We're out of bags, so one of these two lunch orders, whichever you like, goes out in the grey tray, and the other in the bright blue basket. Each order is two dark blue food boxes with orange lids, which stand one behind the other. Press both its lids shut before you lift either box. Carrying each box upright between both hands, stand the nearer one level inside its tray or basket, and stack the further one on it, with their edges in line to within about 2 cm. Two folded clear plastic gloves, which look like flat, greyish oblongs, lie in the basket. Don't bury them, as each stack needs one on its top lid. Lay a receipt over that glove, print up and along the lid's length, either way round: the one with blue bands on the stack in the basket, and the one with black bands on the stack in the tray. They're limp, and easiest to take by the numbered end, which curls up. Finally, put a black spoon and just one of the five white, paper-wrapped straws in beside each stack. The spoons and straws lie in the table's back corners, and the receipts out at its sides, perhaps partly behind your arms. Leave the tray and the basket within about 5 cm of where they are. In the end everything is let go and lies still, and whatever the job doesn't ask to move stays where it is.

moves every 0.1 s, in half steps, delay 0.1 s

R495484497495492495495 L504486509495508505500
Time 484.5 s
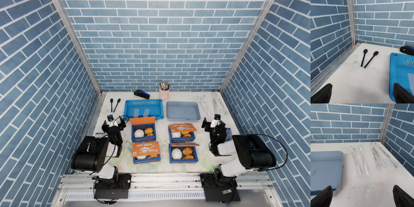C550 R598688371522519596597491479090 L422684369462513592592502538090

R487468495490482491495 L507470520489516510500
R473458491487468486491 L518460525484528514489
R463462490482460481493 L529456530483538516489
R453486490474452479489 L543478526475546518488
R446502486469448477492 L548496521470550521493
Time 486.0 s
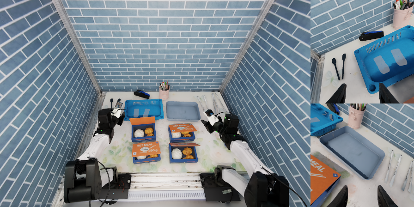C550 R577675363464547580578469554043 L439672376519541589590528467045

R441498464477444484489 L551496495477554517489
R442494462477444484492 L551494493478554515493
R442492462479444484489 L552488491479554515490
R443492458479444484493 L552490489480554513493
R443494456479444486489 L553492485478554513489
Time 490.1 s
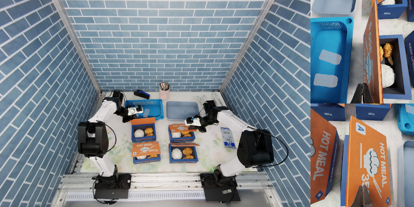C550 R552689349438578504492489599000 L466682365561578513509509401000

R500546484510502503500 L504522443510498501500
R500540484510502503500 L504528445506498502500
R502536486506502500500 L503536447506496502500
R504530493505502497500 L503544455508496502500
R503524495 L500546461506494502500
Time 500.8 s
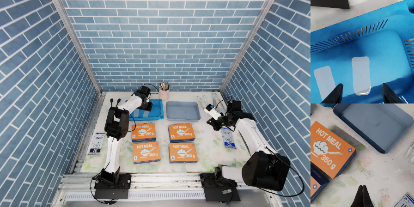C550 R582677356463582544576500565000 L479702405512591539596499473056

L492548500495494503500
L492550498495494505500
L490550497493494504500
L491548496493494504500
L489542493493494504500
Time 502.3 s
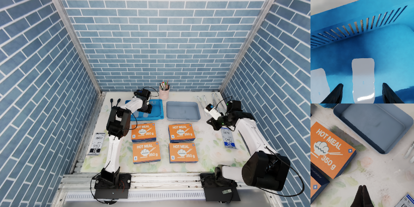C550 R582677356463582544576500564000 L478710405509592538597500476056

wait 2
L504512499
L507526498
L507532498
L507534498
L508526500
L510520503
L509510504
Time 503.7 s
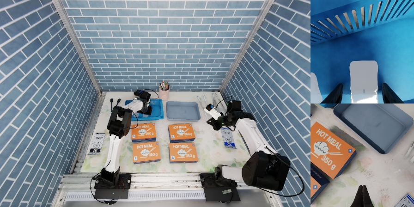C550 R582677356463582544576500564000 L478715405509592538597500476056

L505508497500500500474
L503506497500500500474
L500506494498500501486
L500506494498500501493
L500508494498500501493
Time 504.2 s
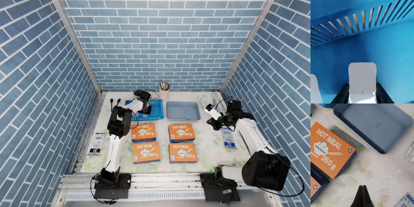C550 R582677356463582544576500564000 L478715406509592539597500477038

L500506494498500501494
L500482494498500501504
L500458494
L500422492
L500386494
L502364501
L505352505507500498500
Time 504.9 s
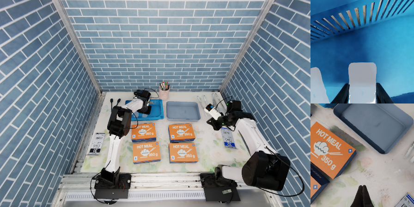C550 R582677356463582544576500564000 L477712404507594535597501477038

L502378501509500496500
L501404498507500496500
L501426496507500498500
L504436501509500496500
L504434507511500497500
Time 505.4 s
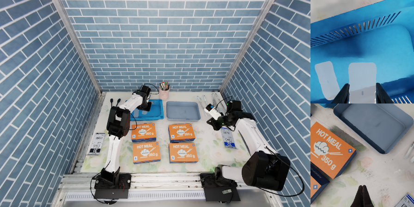C550 R582677356463582544576500564000 L477703403507594533597501477038

L506432510512500495500
L506436510512502495500
L506448510511502497500
L503472505507502498500
hold
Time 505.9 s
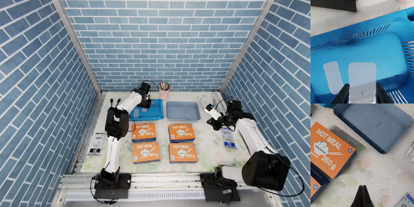C550 R582677356463582544576500564000 L478694405509592538597500477038

L501514498
L501516498
L501516498
L501516498
L501514498
L501516498
L501516498
L501514498
L501514498
L501514498
L501514498
L500510500
L502504501
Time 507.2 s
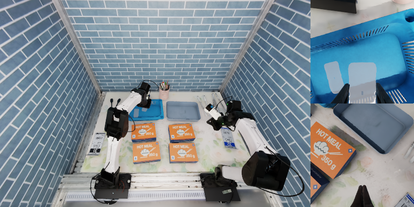C550 R582677356463582544576500564000 L478695405509592538597501477038

L501498502
L501496502
L501496502
L526496488500510500500
L552496474500522500500
L574496461500534500500
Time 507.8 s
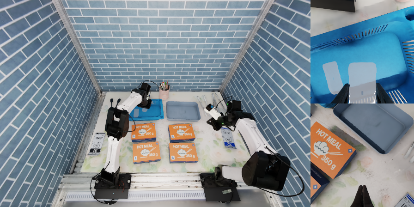C550 R582677356463582544576500564000 L479695404509592538597501475038

L584496454500542500500
L568488462501536498500
L565480465502536499500
L567476464503536497500
L560476466503532497500
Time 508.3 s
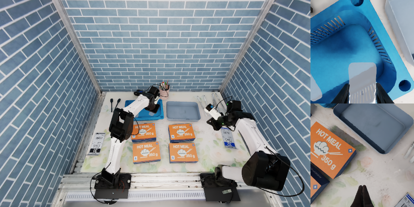C550 R582677356463582544576500564000 L496698395517593532587502451038

L564476461501536496500
L571476457501538496500
L562474460501534498500
L565474457501536498500
L566474453501538498500
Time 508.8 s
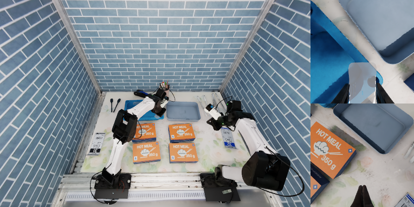C550 R582677356463582544576500564000 L507697388523593528575501434038

L556478459499534496500
L558482451499536498500
L561482448499538498500
L553482454499534498500
L560484445499536498500
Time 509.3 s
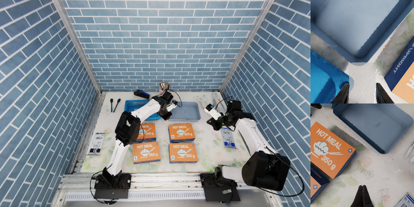C550 R582677356463582544576500564000 L521696378530593522556502417038

L559486441499538498500
L549488447499534498500
L552488441497536497490
L555486438497538497504
L550486445497534497500
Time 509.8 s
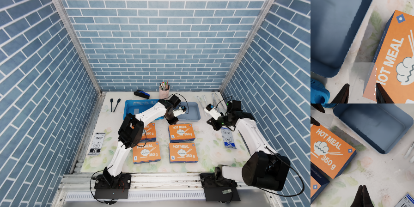C550 R582677356463582544576500564000 L530695369534593516538502408038

L553486439497538497500
L554486435497540497490
L546488444497534497490
L540502448497530497504
L532516455497526497500
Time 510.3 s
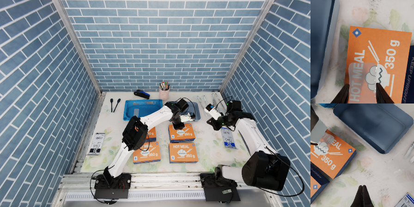C550 R582677356463582544576500564000 L542695356538592507514502401038

L522530473497518497500
L512540487497510497500
L504534493496504499500
L503520497
L504504499
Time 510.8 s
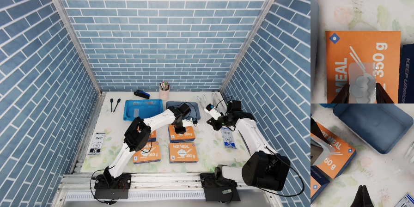C550 R582677356463582544576500564000 L544701353537593504508501400038

L504496499
L502498499497502497519
L501498496497502497519
L501498496497502497512
hold
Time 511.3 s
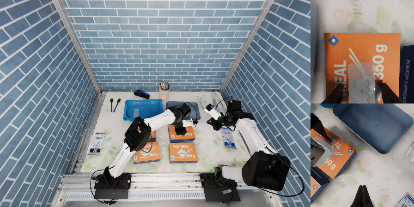C550 R582677356463582544576500564000 L545701353539592503507501400055

hold
hold
L498488499
L498476499
L498456499
L500436500
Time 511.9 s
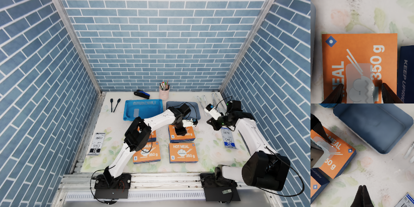C550 R582677356463582544576500564000 L545701352539592502506499400055

L501440502
L500458500
L493480496
L493484496
L496482499
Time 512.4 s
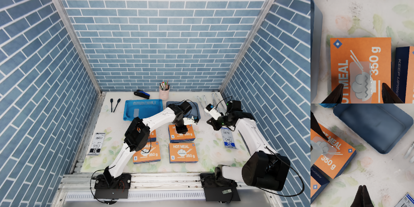C550 R582677356463582544576500564000 L545695353539592502506499400055

L498482499
L499482502
L501486502
L501488502
L500492500
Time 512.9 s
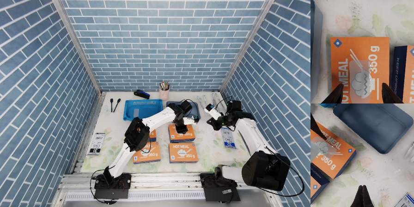C550 R582677356463582544576500564000 L545694352539592502506499400055

L499496502
hold
L500496500
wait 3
L499496502
hold
hold
L475492516502488501500
L450486533502476501500
L450486534502474501500
L440482548504466499500
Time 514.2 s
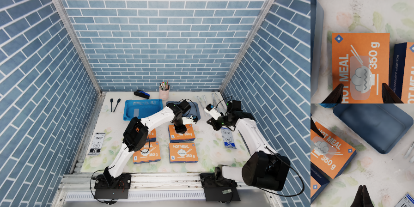C550 R582677356463582544576500564000 L541693353538592503509499400055

L436484554505462497500
L434492547502462499500
L430492554504460499500
L429490558504456499500
L435494551504460499500
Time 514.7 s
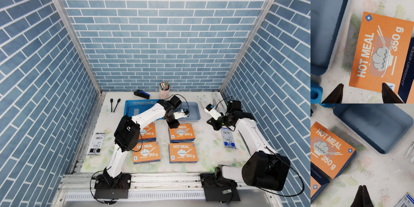C550 R582677356463582544576500564000 L529689361538592512529500404055

L431494552504458499500
L426496553505456497500
L431498550504460499500
L426500553505458497500
L426500555505456497500
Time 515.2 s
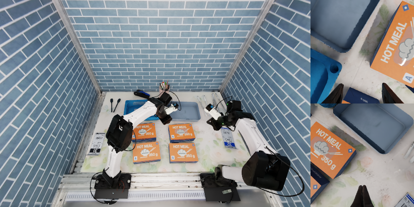C550 R582677356463582544576500564000 L515687369534592521551501414055

L429504550504460499500
L426502553505458497500
L424504555505456497500
L428506547504460499500
L425504551506458500500
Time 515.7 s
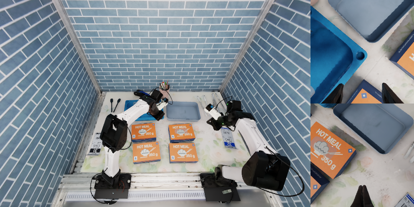C550 R582677356463582544576500564000 L501687378529591530569502428055

L422504552507456498500
L428504547507460498500
L422508552507458498500
L422510554507456498500
L428512547505460497500
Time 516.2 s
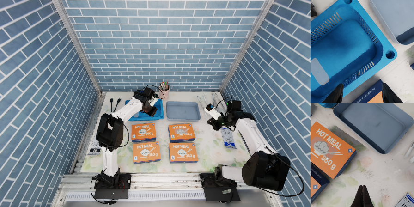C550 R582677356463582544576500564000 L488687386523590537584502445055

L425518549506458500500
L423526548506456500500
L429532543504458499500
L426540547504456499500
L423550550504456499500
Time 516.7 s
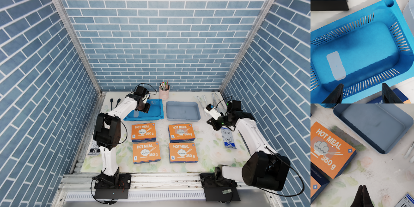C550 R582677356463582544576500564000 L474688394514588545595501468055

L428556545502458499500
L426572545500458500500
L431580542500460500500
L436578539500462500500
L449568530500468500500
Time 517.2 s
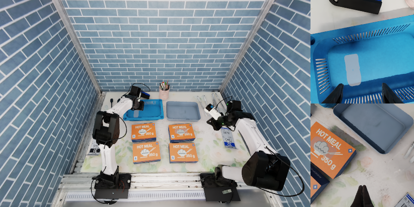C550 R582677356463582544576500564000 L463693401506587550599500487055

L463564521499476502500
L476564514499484502500
L481568510499488502500
L481568508497490503500
L481564508497490503500
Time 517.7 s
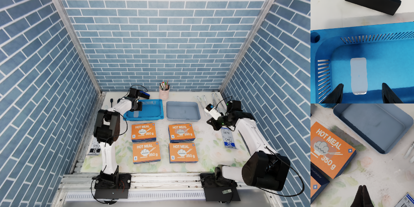C550 R582677356463582544576500564000 L459700404503586551600499496055

L481558508497490503500
L480556505497490503500
L480558505497490503500
L481558503497490503500
L481554503497490503500
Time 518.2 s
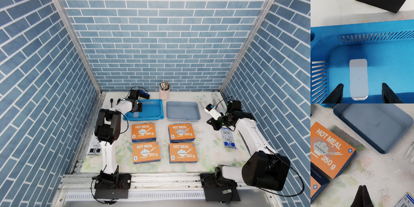C550 R582677356463582544576500564000 L459703405503586552600499497055

L481548501497490503500
L481542501497490503500
L481540501495492505500
L482540499495492505500
L482540499495492505500
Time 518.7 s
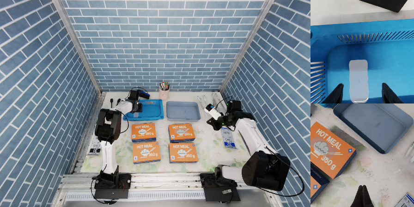C550 R582677356463582544576500564000 L459704405502585552600499497055

L484536500495492503500
L488522499498494501500
L494508498
hold
L502496501
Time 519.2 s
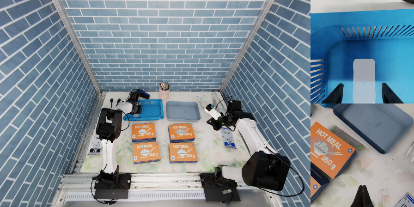C550 R582677356463582544576500564000 L456710405499587550600501501055

L502496501
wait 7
L506512500
L509526498
L508532500
L506536502
L505536503
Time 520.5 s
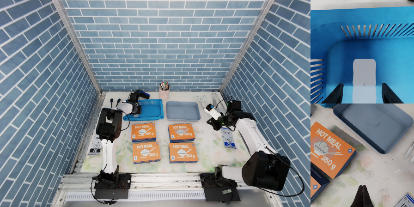C550 R582677356463582544576500564000 L456711405499586550600500501055

L504536501
L504528501
L504520501
L504514501
L504514501
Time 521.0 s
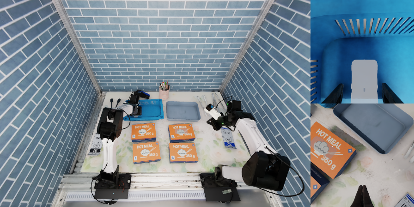C550 R582677356463582544576500564000 L456714405499586551600500502055

L502514499
L502514499
L502510499498500499475
L502506499498502499475
L501506496498502499487
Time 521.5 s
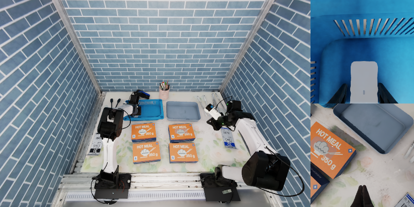C550 R582677356463582544576500564000 L456715405499586551600500502041

L503506497498502499493
L501506496498502499494
L501506496498502499494
L501482496498502499504
L501456496
L501420496
L502386494
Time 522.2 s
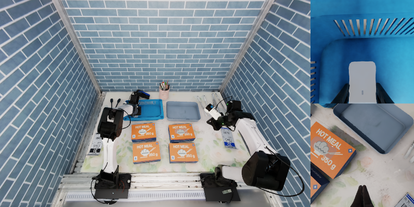C550 R582677356463582544576500564000 L456715405498587549600501502038

L502364501
L501350504509500498500
L501376504509500498500
L501412498507500498500
L502442494
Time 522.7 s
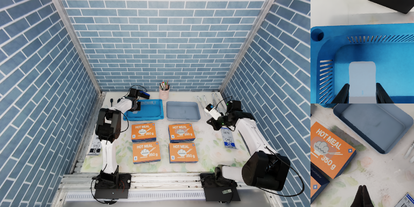C550 R582677356463582544576500564000 L456702405498587549600501502038

L501450496
L502448501507502498500
L503446505509502498500
L504446507511500499500
L503452511511500499500
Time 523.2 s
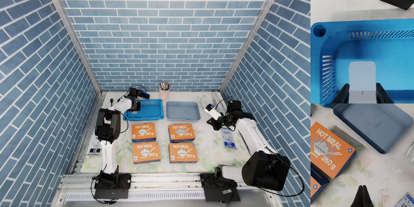C550 R582677356463582544576500564000 L456700404498588547600501502038

L502470509507500498500
L501494502
L499510498
L497512497
L499512498
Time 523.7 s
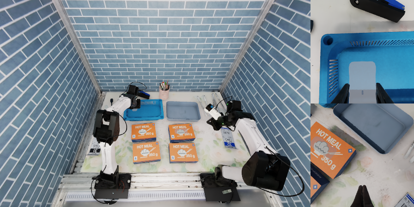C550 R582677356463582544576500564000 L457693405499586551600500502038

L498512499
L499512498
L499512498
L501510498
L501510498
L499510498
L498510499
L499510498
L501510498
L501510498
L500510500
L500508500
L500506500
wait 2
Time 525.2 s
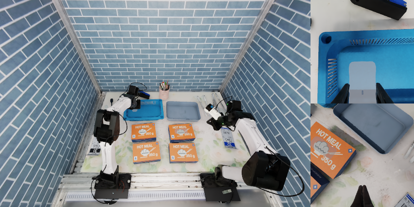C550 R582677356463582544576500564000 L457695405499587550600500502038

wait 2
L503492488499512502500
L508486477498522501500
L514478462497536503500
L520460456499546504500
L524446446501552502500
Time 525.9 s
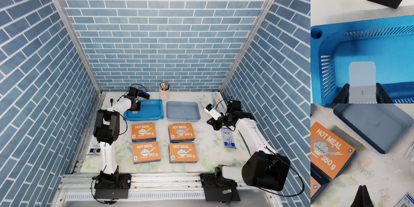C550 R582677356463582544576500564000 L458698401503589546600501492038

L527438445502556501500
L528446441502558501500
L528456439499558502500
L528466433499558502500
L528468431500560500500
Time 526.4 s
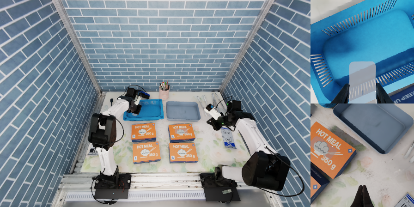C550 R582677356463582544576500564000 L462693392516590541592501461038

L531470429501560498500
L533468430502562499500
L535470429503562497500
L533474428503562497500
L533476428503560497500
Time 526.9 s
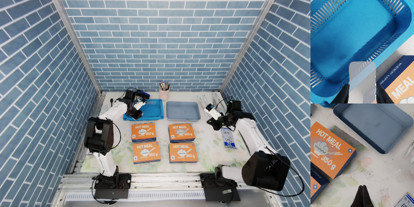C550 R582677356463582544576500564000 L467692379529591531572500431038

L534478426503560495500
L534480424503560495500
L534482424504560493500
L534484426504560491500
L534488424505560489500
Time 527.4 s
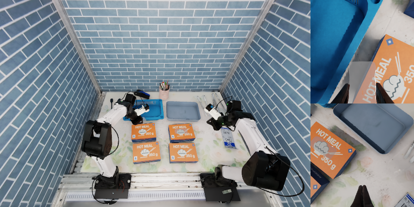C550 R582677356463582544576500564000 L471693369538590520549499413038

L532492426505560489500
L531494428505558487500
L528504439505550487500
L523514450505540489500
L519520466505528489500
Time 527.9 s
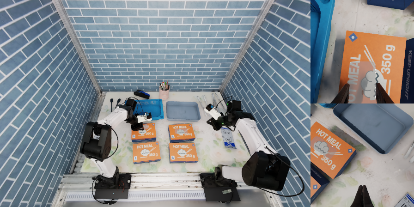C550 R582677356463582544576500564000 L475698356546589506518497402038

L517520484507518489500
L516508496506512491500
L515498500506508491500
L511496497502506494500
L510496492500506494500
